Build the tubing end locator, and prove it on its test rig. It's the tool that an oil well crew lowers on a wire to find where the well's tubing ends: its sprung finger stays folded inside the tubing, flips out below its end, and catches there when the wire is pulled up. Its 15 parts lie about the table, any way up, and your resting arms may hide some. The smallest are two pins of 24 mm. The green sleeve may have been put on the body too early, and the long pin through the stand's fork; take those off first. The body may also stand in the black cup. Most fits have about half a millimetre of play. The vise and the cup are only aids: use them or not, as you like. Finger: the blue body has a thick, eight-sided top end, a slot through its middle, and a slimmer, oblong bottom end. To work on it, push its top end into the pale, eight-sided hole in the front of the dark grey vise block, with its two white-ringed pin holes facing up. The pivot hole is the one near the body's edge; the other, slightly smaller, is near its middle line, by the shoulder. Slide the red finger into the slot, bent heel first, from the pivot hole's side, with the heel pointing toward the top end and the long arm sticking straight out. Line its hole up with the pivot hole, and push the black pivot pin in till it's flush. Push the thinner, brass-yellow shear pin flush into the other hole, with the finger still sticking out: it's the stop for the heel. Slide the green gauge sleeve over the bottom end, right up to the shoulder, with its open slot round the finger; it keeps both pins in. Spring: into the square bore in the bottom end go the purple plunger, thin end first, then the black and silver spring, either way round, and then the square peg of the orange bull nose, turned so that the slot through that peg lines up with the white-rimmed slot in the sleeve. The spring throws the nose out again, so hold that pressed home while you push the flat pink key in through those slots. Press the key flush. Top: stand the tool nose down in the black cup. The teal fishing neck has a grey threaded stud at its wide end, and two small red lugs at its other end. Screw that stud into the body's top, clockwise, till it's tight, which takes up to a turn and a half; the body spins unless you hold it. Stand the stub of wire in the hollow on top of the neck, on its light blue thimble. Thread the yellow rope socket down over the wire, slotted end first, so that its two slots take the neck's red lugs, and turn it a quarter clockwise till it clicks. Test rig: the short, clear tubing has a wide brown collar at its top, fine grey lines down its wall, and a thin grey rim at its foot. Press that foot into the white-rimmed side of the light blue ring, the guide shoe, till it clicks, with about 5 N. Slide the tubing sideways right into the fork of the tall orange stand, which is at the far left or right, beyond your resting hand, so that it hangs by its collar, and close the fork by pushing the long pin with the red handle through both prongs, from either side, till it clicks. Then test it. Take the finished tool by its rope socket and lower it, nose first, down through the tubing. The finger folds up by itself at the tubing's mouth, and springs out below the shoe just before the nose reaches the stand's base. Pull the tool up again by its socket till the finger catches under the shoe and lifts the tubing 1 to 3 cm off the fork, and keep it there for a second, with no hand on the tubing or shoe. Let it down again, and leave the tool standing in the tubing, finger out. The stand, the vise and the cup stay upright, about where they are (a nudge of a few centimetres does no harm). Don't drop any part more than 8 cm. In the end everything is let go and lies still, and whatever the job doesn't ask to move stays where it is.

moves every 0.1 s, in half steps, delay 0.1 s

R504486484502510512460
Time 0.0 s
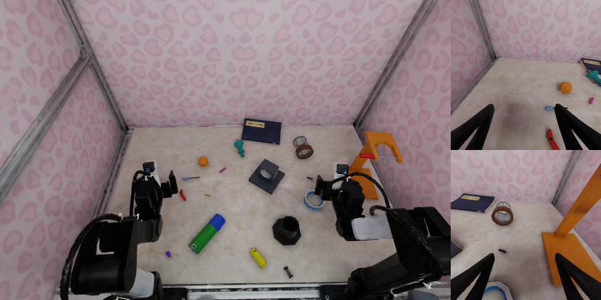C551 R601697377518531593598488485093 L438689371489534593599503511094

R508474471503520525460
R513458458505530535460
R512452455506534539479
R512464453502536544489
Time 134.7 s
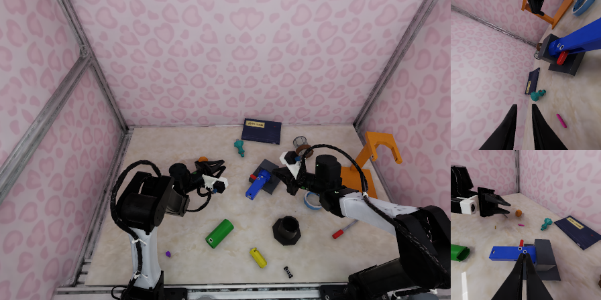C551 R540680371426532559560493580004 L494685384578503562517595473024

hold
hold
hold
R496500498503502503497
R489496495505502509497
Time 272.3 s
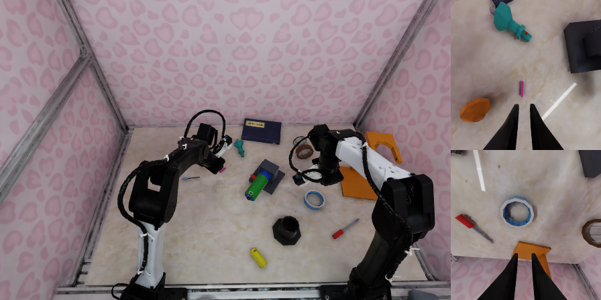C551 R593692366520598509478495597021 L491702392531590530569501427019

R519526495492504499500 L495518502495506511500
R519526495492504499500 L496518505495506511500
R519526495492504499500 L497518503495506511500
R513526494492504499500 L497518503496504509500
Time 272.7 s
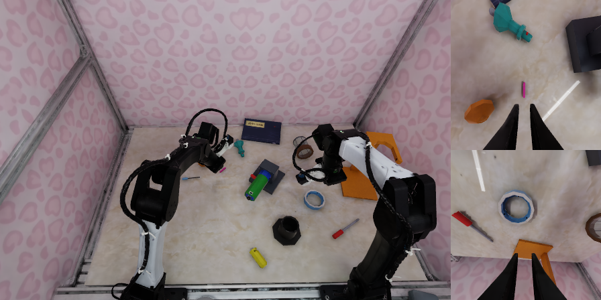C551 R596693366520597509481495598021 L491701394528591530566504425019

R507526494492502499500 L496518500494502509500
R503526493492500499500 L496518498493502506500
R500526494492500499500 L496518498493502506500
R500526494492500499500 L497518497493502506500
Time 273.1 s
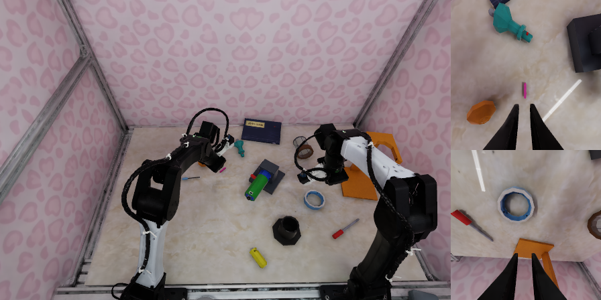C551 R597693366520597509482495598021 L491701394527591530565506425019

R500526494492500499500 L497518497494500504500
R501526492492500499500 L497514497496500505500
R501524492494500500500 L497510497
R500518494
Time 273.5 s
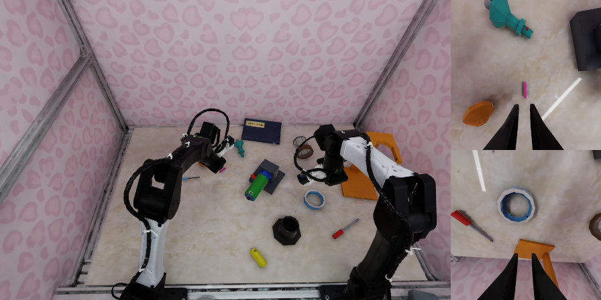C551 R597694366521598507482496598021 L491703394525593528565505424019

R501506498
R499500502
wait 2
L503516503
L507532505
L508540507
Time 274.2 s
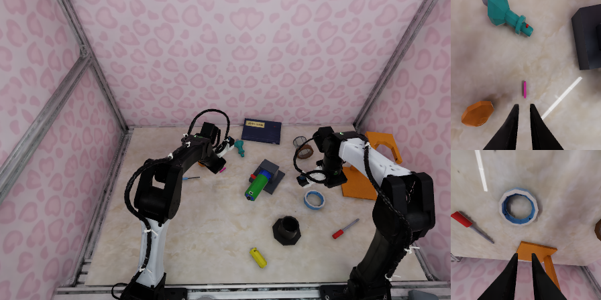C551 R597696365521598506482498598021 L491704394525593528565505424019

L508536507
L504530506
L502526505
L503528503
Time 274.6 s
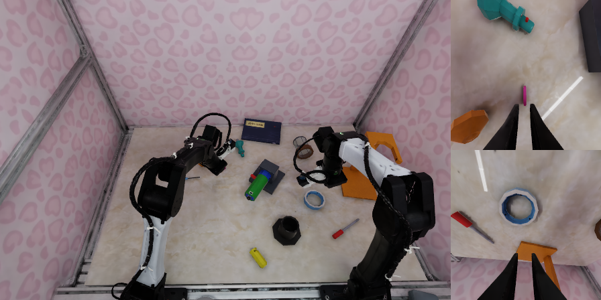C551 R597696365521598506482498598021 L492709395525593528565506424019

L501526498
L500528496
L500528494
L500530496
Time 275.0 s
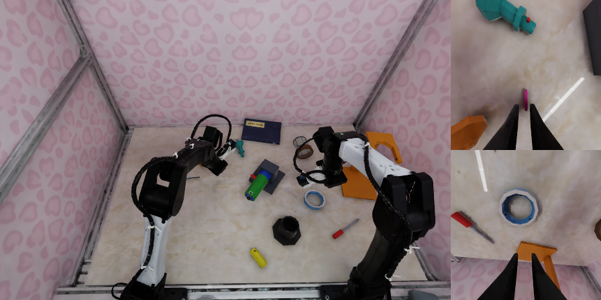C551 R597696365521598506482498598021 L492710396525593529564506424019

L500532494
L499528493
L499522493
L499516493
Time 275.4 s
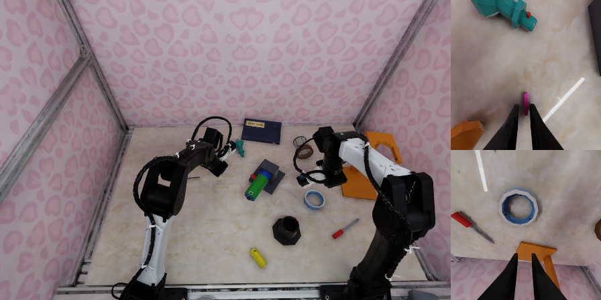C551 R597696365521598506482498598021 L493713396525593528564506424019

L497516492
L497516492
L497516490
L499512493
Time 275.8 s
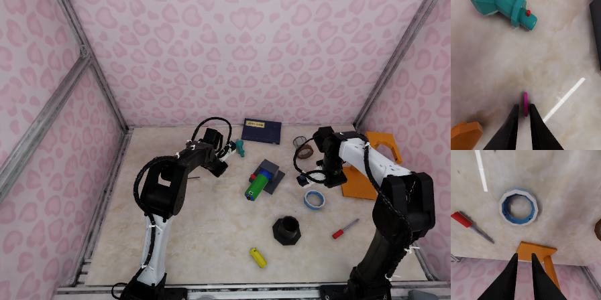C551 R597696365521598506482498598021 L492713396525593528564506424019

L499506497
L498506495
L497506492
L497506492
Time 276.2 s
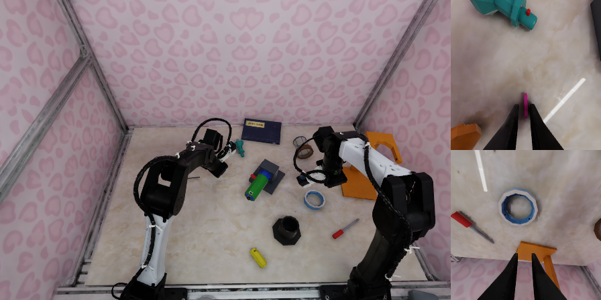C551 R597696365521598506482498598021 L493714396525592529564507424019

L497506492
L497506492
L497506492
L497506492
L497506492
L497506492
L497506492495500502481
L497506492495500502481
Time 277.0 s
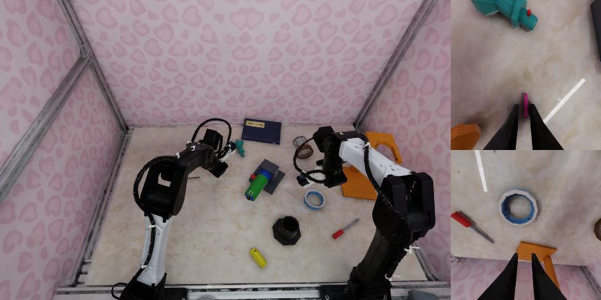C551 R597696365521598506482498598021 L493714396526592530565506424012

L497506492495500502495
L497506492
L497506492
L497506492
L497506492
L498506495
L498504495
L498504495
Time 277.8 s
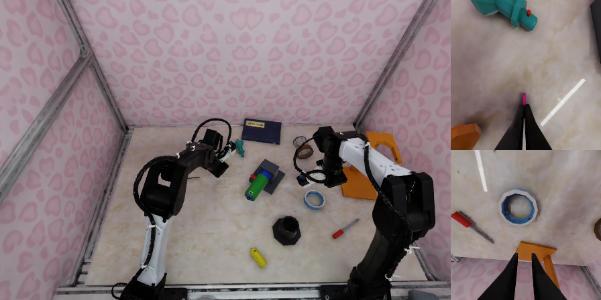C551 R597696365521598506482498598021 L493714396525592529565506424004

L497504497
L498504499
L498504499
L498504499
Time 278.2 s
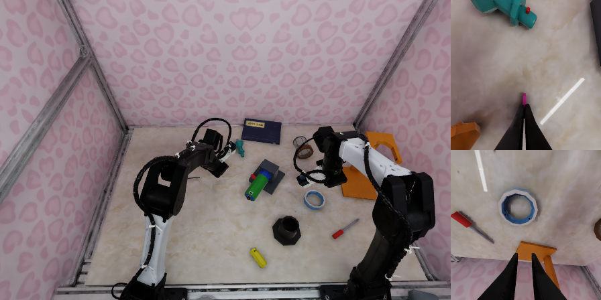C551 R597696365521598506482498598021 L493714396525593528565506424004

L498506499
L498504499
L498504499
L500504500
L498504499
L500504500
R472496489495502513500 L501480498
R442492479491504529500 L502454494501500498497
R420490470488506540500 L511444479504506491497
R405490462485506548500 L522434466508510481497
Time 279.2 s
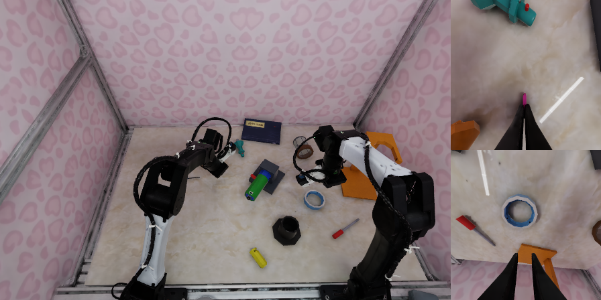C551 R594695364514599504482499598021 L492714395525593527565505424004

R398488459483508552500 L534424447513516468497
R394482457484508554500 L547412443518520460497
R397478460487510553500 L558400448527524450497
R399476461487510553500 L569386459535526445497
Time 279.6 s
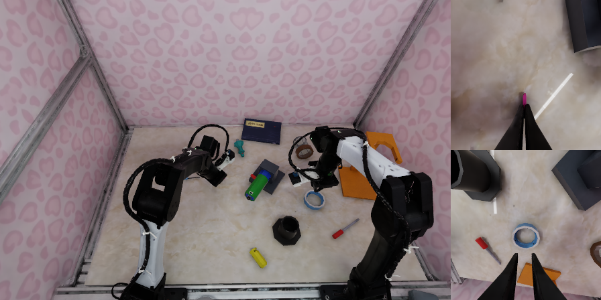C551 R582695360494600497484502599021 L492714384530593520563496422004

R418476467489508543500 L568382487540524449497
R422474464490508541500 L573374491543524446497
R417474460489508543500 L574368489547526443497
R427476462489508539500 L565376488544522449497
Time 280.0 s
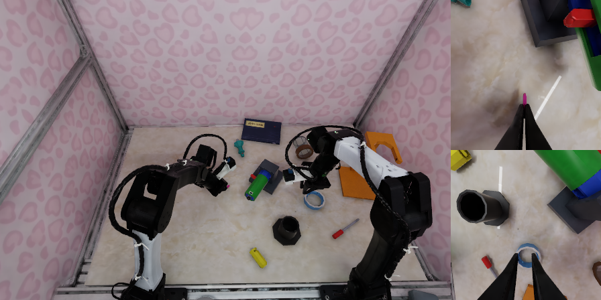C551 R569694356472596491486505599021 L496711371548586517555486417004

R422472464492508542500 L567370484543524446497
R418470469493510545500 L570366481545524443497
R427470473494508541500 L562374484543522448497
R420468474493508543500 L564370476542524446497
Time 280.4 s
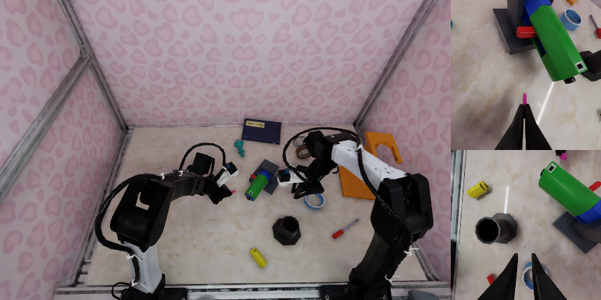C551 R559693351457589486487509599021 L501707362563576517546482413004

R416466472494508547500 L565366472543524442497
R424470474494508541500 L557372476541522447497
R422464475495508545500 L560370468542524444497
R417462477493510549500 L562364465544524440497
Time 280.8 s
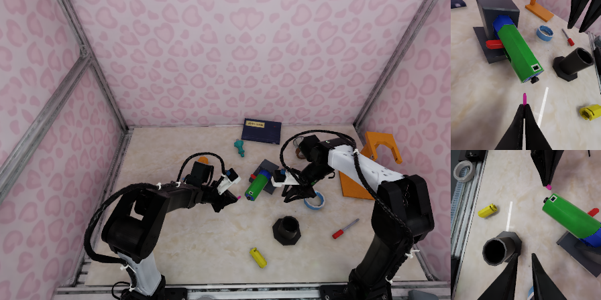C551 R549692347443580483488512599021 L506702355575564516536480409004

R427464477495508543500 L554372468542522446497
R446466484497506533500 L558366463542524444497
R465466495501504524500 L560362459544524440497
R477470497501504518500 L552370463542522444497
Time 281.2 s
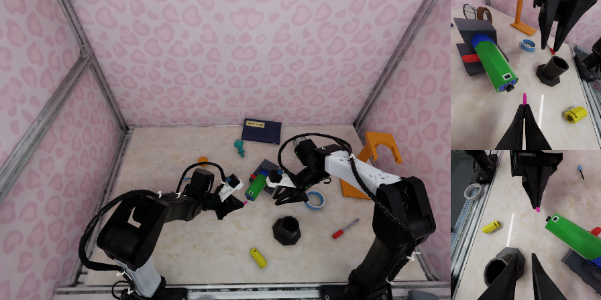C551 R541691345432571482489514598021 L512699347586550513527478406004

R481474494501502513500 L556396479540518454497
R483476493502502512500 L556416501539512462497
R485476494502502512500 L551434508536510469497
R488480493503502510500 L544448509530506473497
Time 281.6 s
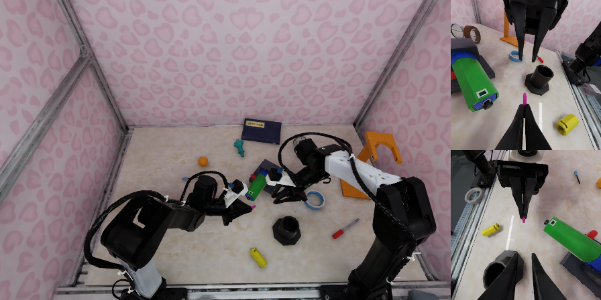C551 R540689345430569483490514599021 L519696342592539509518480404004

R491486494501500507500 L538446513531504476497
R495496496 L535444514531502478497
L531442515531502478497
L528438516531502478497
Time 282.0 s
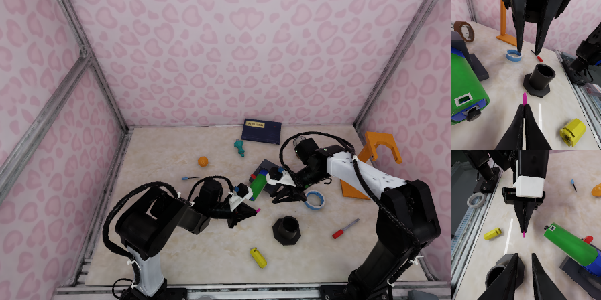C551 R538687344427566484489512599021 L522701341592537508517479404004

L527436518531502478497
L527436518531502478497
L529436518530502480497
L529434518530502480497
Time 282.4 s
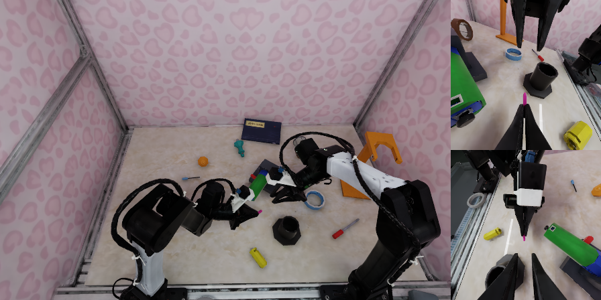C551 R538687344427566484489512599021 L524703341592537509517480404004

L527428519531502478497
L523422522531502478497
L521420522531502478497
L520418521529504477497
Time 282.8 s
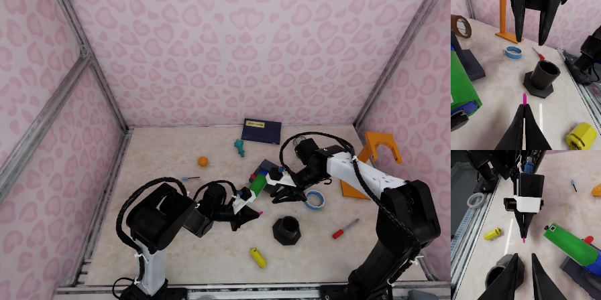C551 R538687344427566484489512599021 L525705341592538509517480404004

L520418521529504477497
L520418521529504477497
L518422518529504477497
L516430513525504480497
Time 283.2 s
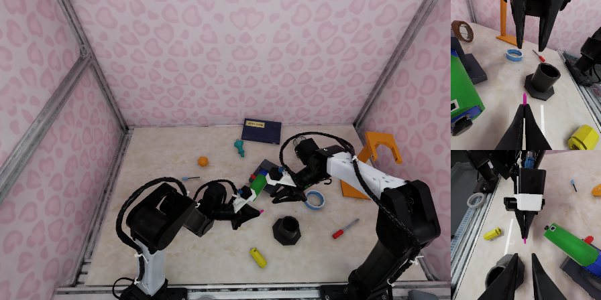C551 R538687344427566484489512599021 L526703342593535510517482403004

L511444509519504484497
L507462505513502490497
L504482502507502494497
L501496498
